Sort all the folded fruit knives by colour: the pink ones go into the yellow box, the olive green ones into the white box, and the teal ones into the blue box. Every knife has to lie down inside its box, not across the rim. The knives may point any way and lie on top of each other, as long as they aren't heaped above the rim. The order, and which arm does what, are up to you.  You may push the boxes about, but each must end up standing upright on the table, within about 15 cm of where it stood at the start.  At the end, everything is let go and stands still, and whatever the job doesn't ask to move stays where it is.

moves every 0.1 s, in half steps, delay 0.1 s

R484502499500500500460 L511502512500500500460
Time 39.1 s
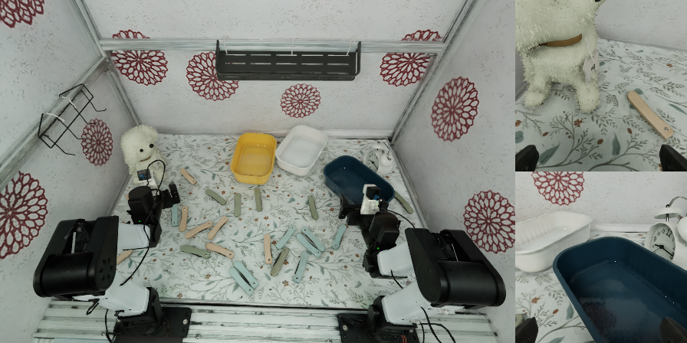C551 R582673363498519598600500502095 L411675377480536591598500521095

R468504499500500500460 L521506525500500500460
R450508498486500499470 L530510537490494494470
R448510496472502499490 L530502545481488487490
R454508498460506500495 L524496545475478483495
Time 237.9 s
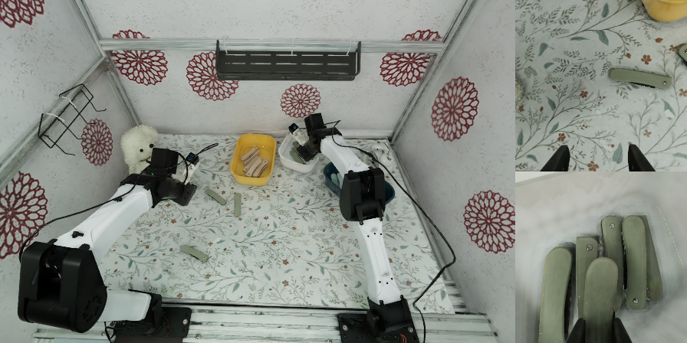C551 R552688428494584554577469556022 L440665368506583555586524455045

R486474539522492509490
R488472541522492509490
R488472539522492509490
R490476537520494509490
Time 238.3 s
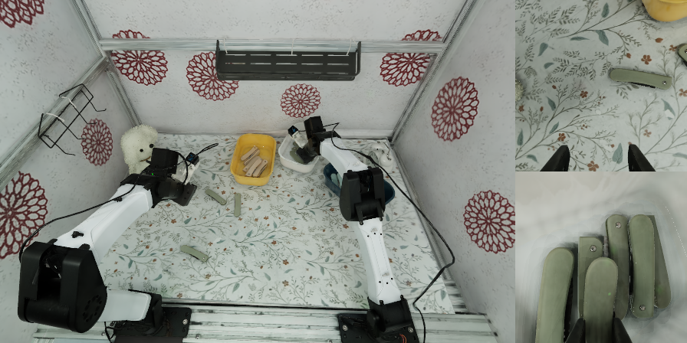C551 R551690429493583555575468558022 L440665368506583555586524455045

R490474535520494509490
R487468533518494509490
R487466531518494509490
R487464531516496509490
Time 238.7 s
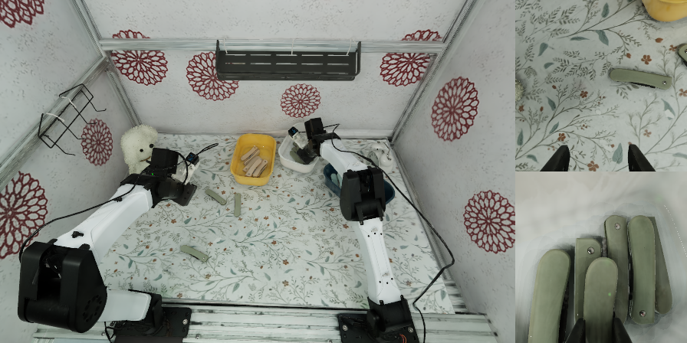C551 R552692430493583556575467558022 L440665368506583555586524455045

R487464531516496509490
R487464529516496509490
R489464529516496507490
R491466524514498505490
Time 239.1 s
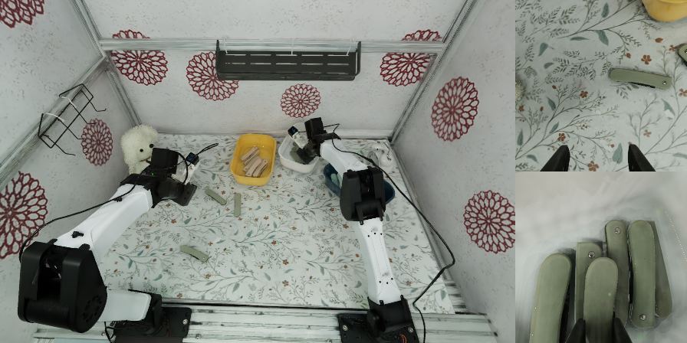C551 R551692430492582557575468558022 L440665368506583555586524455045

R495472518510498504490
R497482512508500502490
R500494504
hold
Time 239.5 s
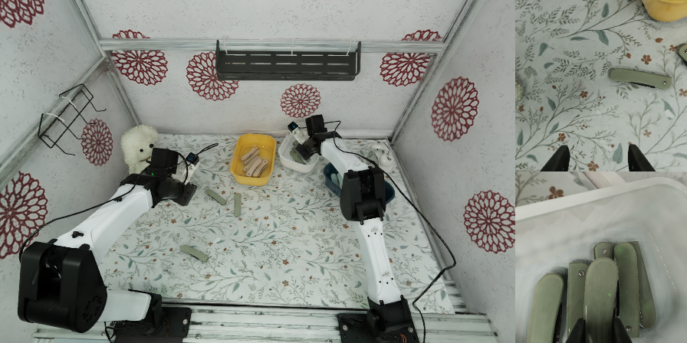C551 R550687434489578562575466557022 L440665368506583555586524455045

R502506496
R502506494
R502506494
R502506494
hold
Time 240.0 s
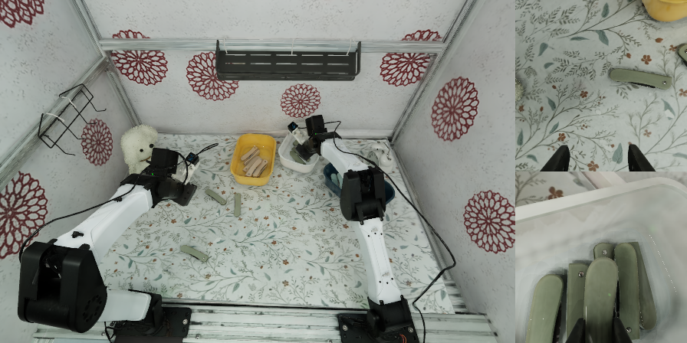C551 R550688434489578562575466557022 L440665368506583555586524455045

R502496500
R500492500
R500492500
R500492500500500500528
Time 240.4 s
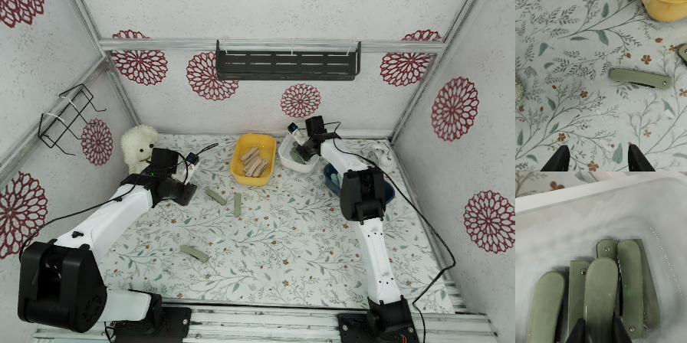C551 R550689433489578561575466557022 L440665368506583555586524455045

R500492500500500500528
R498474498500500500522 L498500500
R498458496
R489434488498504502500 L496500500
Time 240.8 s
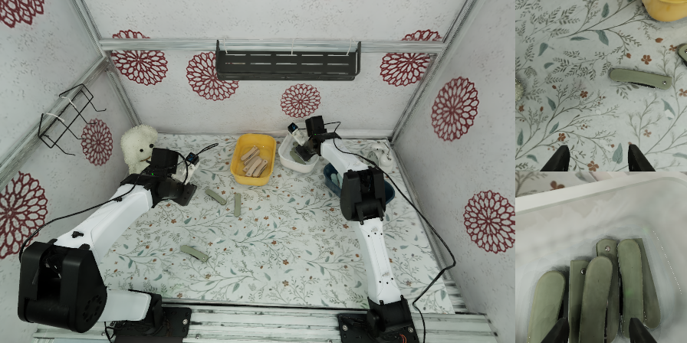C551 R550688433489578561575466557048 L440665368506583555586524455045

R479418479498508506500 L494500500
R466418463494512508500 L492500500
R454422450492516510500 L492500500
R437422441494516510500 L492500500
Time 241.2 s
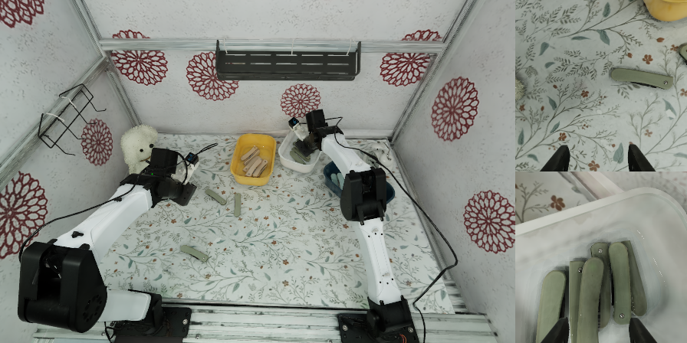C551 R549681431490579560578468555048 L439665368506583555586524455045

R431426439495518512500 L494500500
R435440435495520512500 L494500500
R441460435492522510500 L494500500500498500500
R445476432490522510500 L494500500
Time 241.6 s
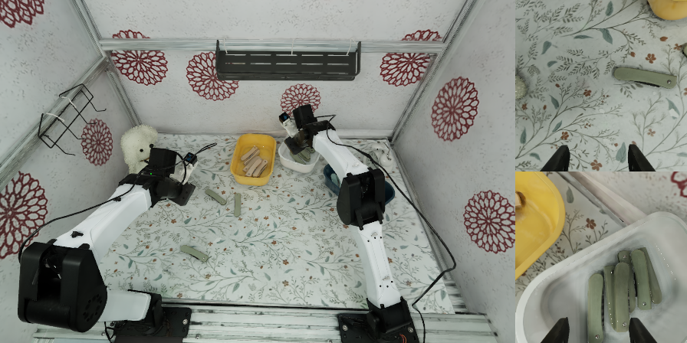C551 R537671423489580560582473551048 L438665368505583555586524455045

R443480434490522510500 L494500500
R441478435492524510500 L492500500
R441474435494524510500 L492500500500496498500
R441474435494524510500 L492500500
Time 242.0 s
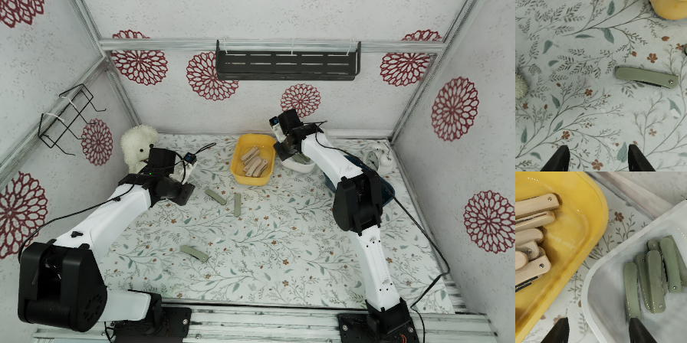C551 R526670414491582557587479545048 L438665368505583555587524456045

R443476434494524510500 L492500500
R445480436494524510500 L492500500500496500500
R447484434492526508500 L492500500
R447488434492526508500 L494500500
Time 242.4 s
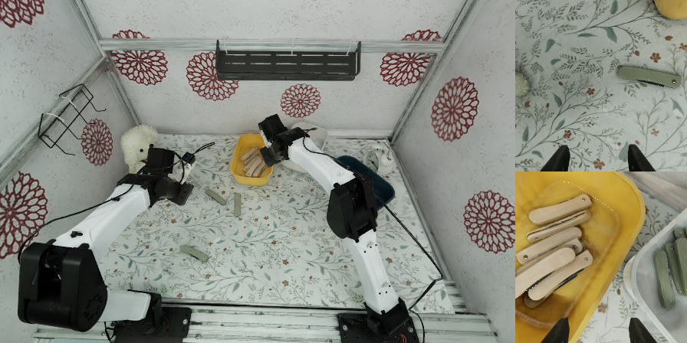C551 R515669405491583555591484539048 L437665368505583555587524457045

R447486434494526508500 L492500500500496498500
R445486438496526508500 L492500500
R447486440496526508500 L490500500500494498500
R447490442496526508500 L492500500
